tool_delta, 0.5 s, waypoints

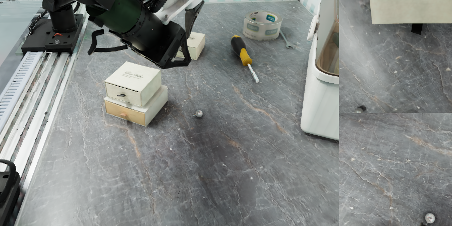R 11 275 484, 52 72 46, 66 -1 -75, 28. L -9 285 629, -6 100 0, 93 5 -35, 91. Camera 388, 0 64 77, 100 1 0

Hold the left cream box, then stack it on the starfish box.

R530367542480511517501 L625513513496502498501
